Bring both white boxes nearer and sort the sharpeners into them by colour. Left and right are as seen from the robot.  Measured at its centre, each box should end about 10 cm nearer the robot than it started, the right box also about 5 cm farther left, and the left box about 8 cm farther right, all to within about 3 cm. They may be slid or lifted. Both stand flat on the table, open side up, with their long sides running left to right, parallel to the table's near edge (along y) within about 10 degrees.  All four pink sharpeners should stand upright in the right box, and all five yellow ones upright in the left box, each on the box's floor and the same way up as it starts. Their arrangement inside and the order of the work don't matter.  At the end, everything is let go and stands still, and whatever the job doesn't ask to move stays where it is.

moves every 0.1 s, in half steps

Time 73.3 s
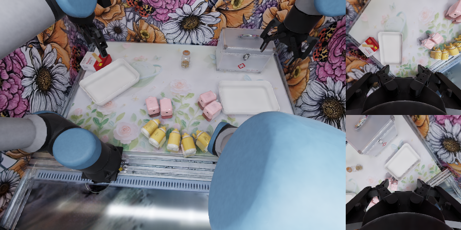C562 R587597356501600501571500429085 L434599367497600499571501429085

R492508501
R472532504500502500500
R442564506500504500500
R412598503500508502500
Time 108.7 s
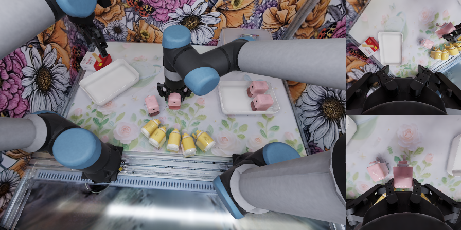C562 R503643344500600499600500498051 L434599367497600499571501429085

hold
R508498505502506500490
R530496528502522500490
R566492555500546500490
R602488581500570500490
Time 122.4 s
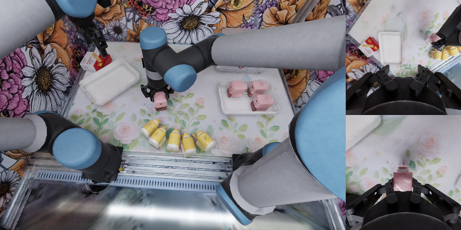C562 R487646348500600499598500520051 L434599367497600499571501429085

hold
R509496507502504500490
R536490521502516500490
R575480543500536500490
R617472557500556500490
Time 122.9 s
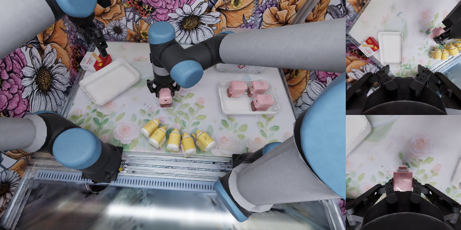C562 R496644353500600500600500505051 L434599367497600499571501429085

R649468563500572500490
R675466555500584500490
R692466544500592500490
R700468525500598500490
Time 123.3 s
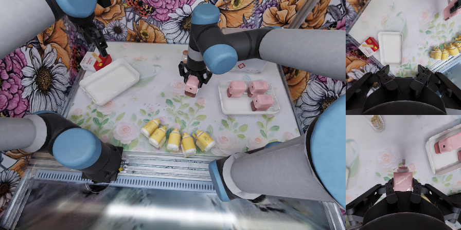C562 R528638362500600500588500453051 L434599367497600499571501429085

R699474505500602500490
R689480486500602500490
R672486469500598500490
R649490459500590500490
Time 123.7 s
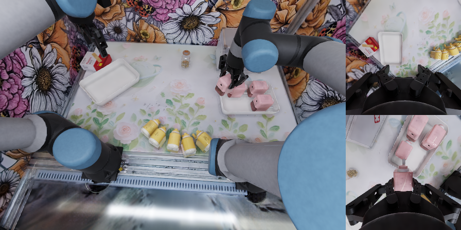C562 R562634360500600500543500410051 L434599367497600499571501429085

R625496455500580500490
R597498457500566500490
R569502463500552500490
R540502475500532500490
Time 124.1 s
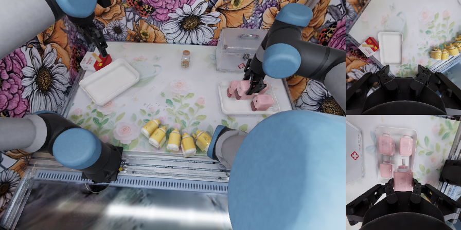C562 R579634353500600500504500400051 L434599367497600499571501429085

R517502489500514500490
R504500496
hold
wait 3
R500514500
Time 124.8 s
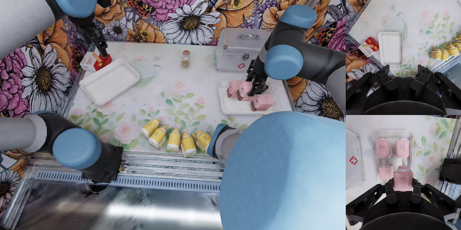C562 R580634352500600500500500400051 L434599367497600499571501429085

R500526500
R500534500
R500534500
R500534500
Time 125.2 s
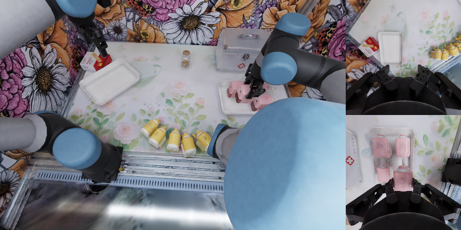C562 R580640352500600500500500400051 L434599367497600499571501429085

R500534500
R498534500
R498530500
R500528500
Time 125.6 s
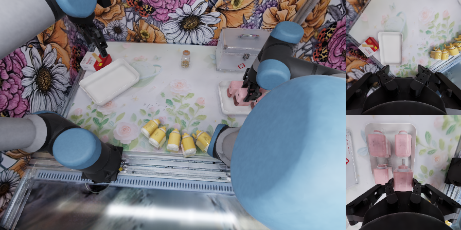C562 R580645352500600500500500400051 L434599367497600499571501429085

R500526500
R500526500
R498522498
R498520498
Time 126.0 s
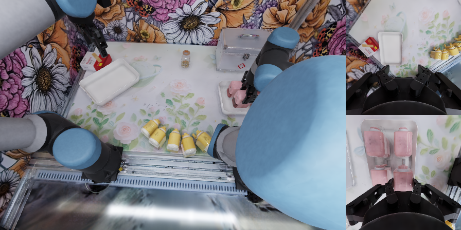C562 R580649352500600500500500400051 L434599367497600499571501429085

R498518500
R500518500
R500516500
R498514498
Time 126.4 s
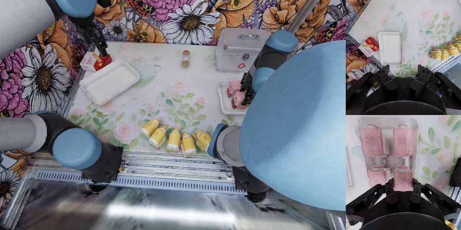C562 R580652352500600500500500400051 L434599367497600499571501429085

R498512500
R498512500
R500512500
R498510500
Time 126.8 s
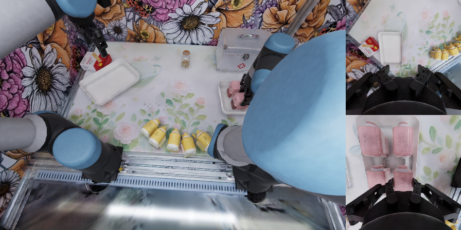C562 R580654352500600500500500400051 L434599367497600499571501429085

R498508498
R498508500
R500508498
R500508500
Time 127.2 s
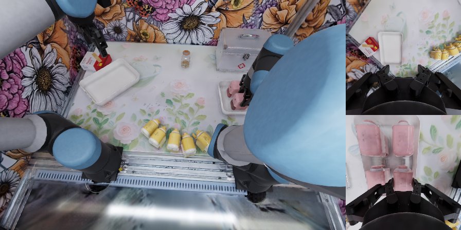C562 R580655352500600500500500400051 L434599367497600499571501429085

R500508500
R498508500
R498508500
R498508498
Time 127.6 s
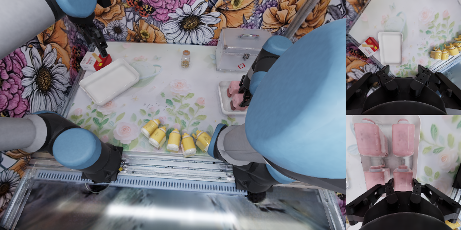C562 R580656352500600500500500400051 L434599367497600499571501429085

R500508500
R498508498
R500508500
R498506500
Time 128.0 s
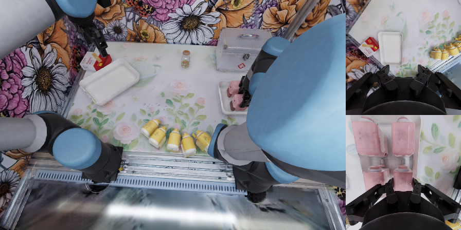C562 R580657352500600500500500400051 L434599367497600499571501429085

R500504500
hold
hold
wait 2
R498500500500500500514
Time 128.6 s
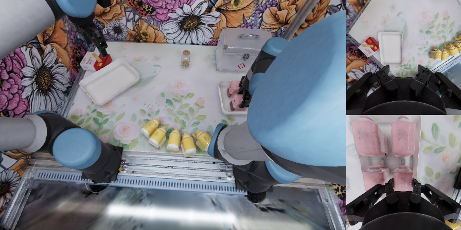C562 R580657352500600500500500400051 L434599367497600499571501429085

R498500500500500500509
R500496500500500500509
R500492500500500500506
R500464500
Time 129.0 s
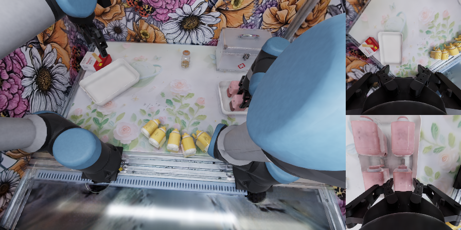C562 R580656352500600500500500400060 L434599367497600499571501429085

R500440502
R467420518500484498500
R430418535498470496500
R440446531498474496500
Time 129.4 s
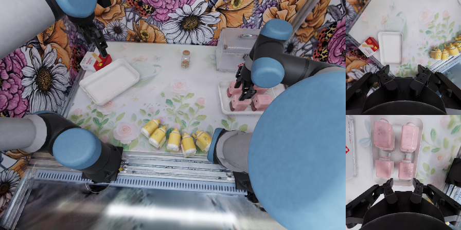C562 R573643355501600499511498401060 L434599367497600499571501429085

R475476514500490498500
hold
hold
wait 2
R500498502500496500500
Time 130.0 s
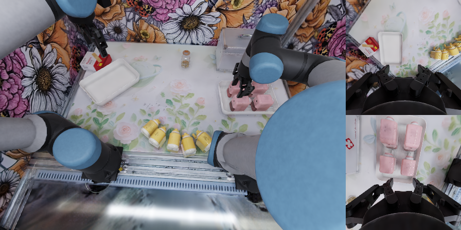C562 R571642356502600499514498401060 L434599367497600499571501429085

R498500504500488500500
R494502504500476498500
R490506507498464496500
R487508509498452494500
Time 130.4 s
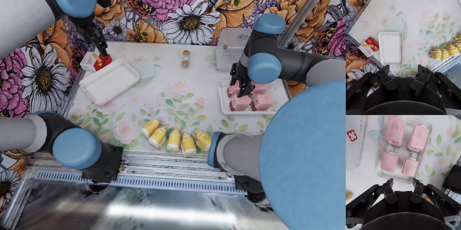C562 R570643357503600498530497405060 L434599367497600499571501429085

R485510511496444494500
R483510511495436492500
R481512511493432492500
R479512512493428492500
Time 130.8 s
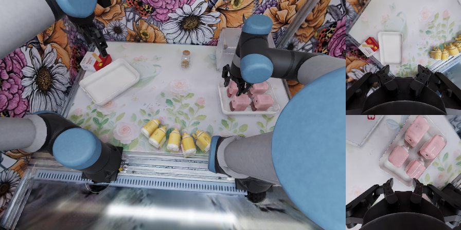C562 R568644358508600498560493421060 L434599367497600499571501429085

R477514514493428492500
R477512514493426492500
R475512514493428492500
R477512512491432493500
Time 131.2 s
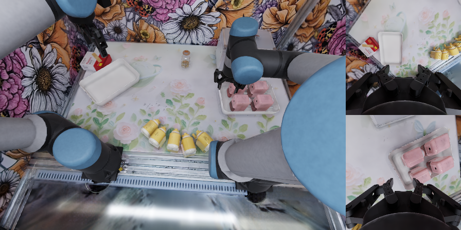C562 R563647361514599498591486462060 L434599367497600499571501429085

R477512510493440492500
R481510509493446492500
R482508507494456494500
R486508505494466494500
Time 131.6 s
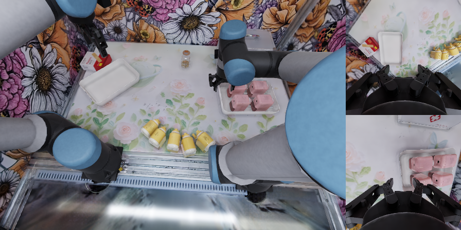C562 R560649362519598499598481493060 L434599367497600499571501429085

R492504505498480496500
R496502504500490498500
hold
hold
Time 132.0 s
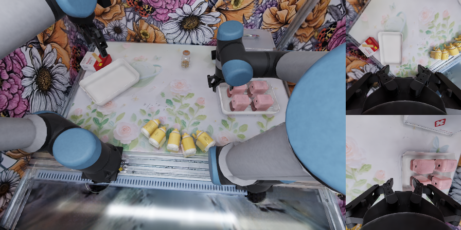C562 R559649362520598500598480500060 L434599367497600499571501429085

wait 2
L498506504500496500500
L491524513500482498500
L478550524502464494500
L462578531501446492500
L448598534501430490500
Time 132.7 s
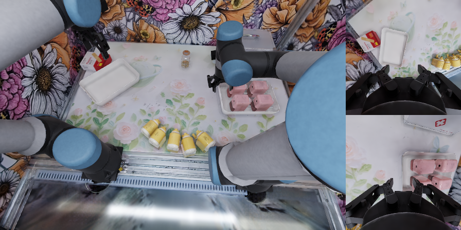C562 R559649362520598500598480500060 L429609371501600500586499449085

L434614531501418490500
L421622522501410488500
L410628509501408486500
L405626493501406486500
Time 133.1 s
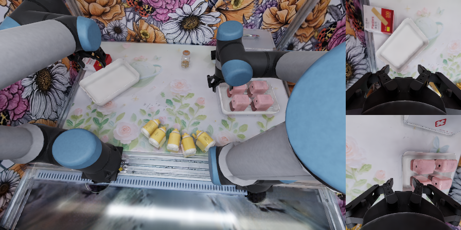C562 R559649362520598500598480500060 L415631375509600504600491503085

L406620479501408486500
L413606466501412486500
L423592460501422486500
L437574457501436488500
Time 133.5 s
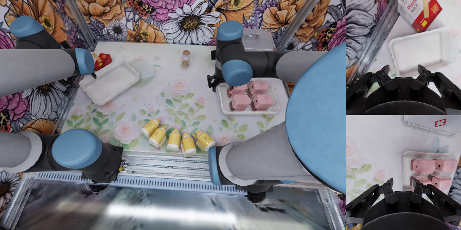C562 R559649362520598500598480500060 L399649369513598511583483553085

L453554463499452492500
L474534474500470494500
L489516487500486498500
L498506494
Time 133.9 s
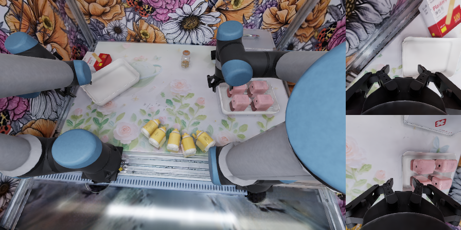C562 R559649362520598500598480500060 L395655365514598514571480567085

hold
hold
hold
R502506500500500500461 L502506500500500500460
R504514500500500500461 L502510502500500500460
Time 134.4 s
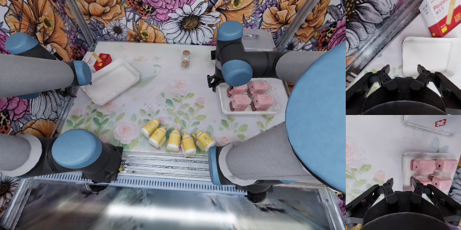C562 R559650363520598500598480500052 L395656365514598514571480567075

R504522498500500500461 L502512502500500500460
R506524498500502500476 L502512502500500500460
R506524496498502500491 L502514500500500500468
R506524496 L502514502500500500478
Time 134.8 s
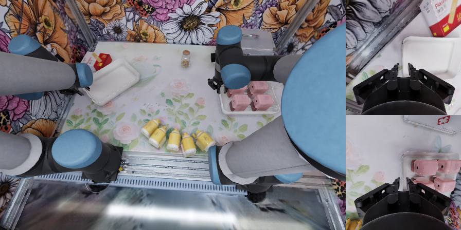C562 R559653363520598500598480500020 L395658366514598514571480567024

R506524496 L502514502500500500493
R506522496 L502512502
R506520496 L502512500
R506518496 L502510500
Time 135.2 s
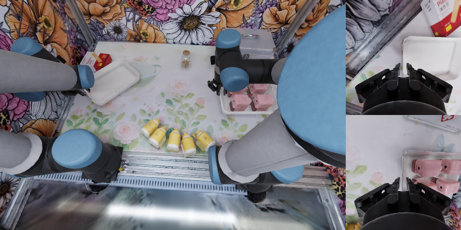C562 R560657363520598500598480500020 L395660366514598514571480567020

R506518496 L502510502
R506516496 L502508502
R504516496 L502508502
R504514496 L502508500
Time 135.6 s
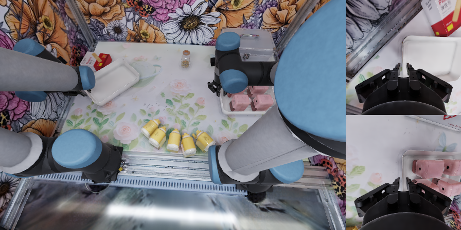C562 R560659363520598500598480500020 L395661366514598514571480567020

R504514496 L502508500
R506512494 L502506500
R504512494 L502504500
R504510496 L502504500
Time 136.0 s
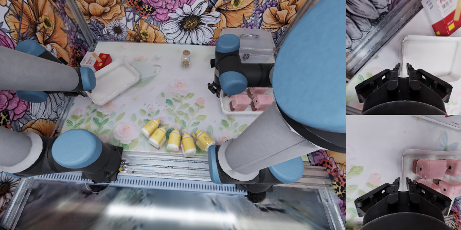C562 R561661363520598500598480500020 L396662366514598514571480567020

R504510496 L502506500
R504508496 L500506500
R504508494 L500504500
R504508496 L500504500
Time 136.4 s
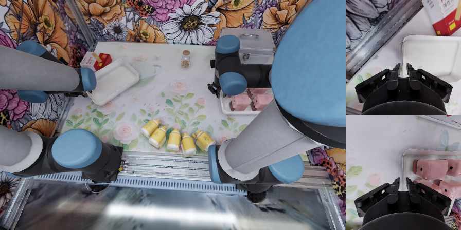C562 R561662363520598500598480500020 L396663366514598514571480567020

R504510496 L500504500
R504510496 L500504500
R504508496 L502504502
R504508496 L502504502
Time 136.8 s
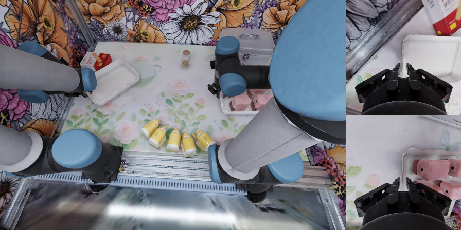C562 R561663363520598500598480500020 L396663366514598514571480567020

R504508496 L500504500
R504508496 L500504500
R502508496 L500504500
R502506496
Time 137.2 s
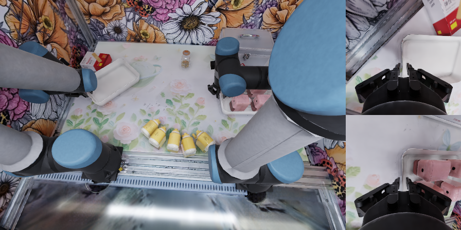C562 R561663363520598500598480500020 L396664366514598514571480567020

R502504494
R502502494
R502502494
R502502496
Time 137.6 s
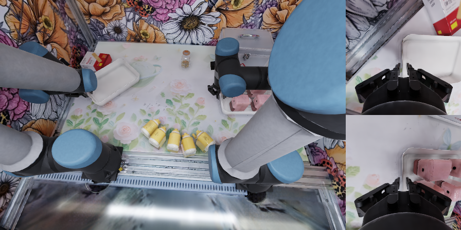C562 R561664363520598500598480500020 L396664366514598514571480567020

hold
hold
hold
R500500500500500500480 L500500500500500500480
R500500500500500500480 L500500500500500500480
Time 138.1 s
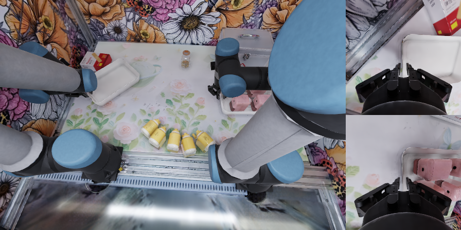C562 R562664362520598499598480500020 L396664366514598514571480567019

R500498500500500500480 L500498500500500500481
R500498500500500500494
R500496500502500498500 L500496500
R502496500502500494500 L500494500
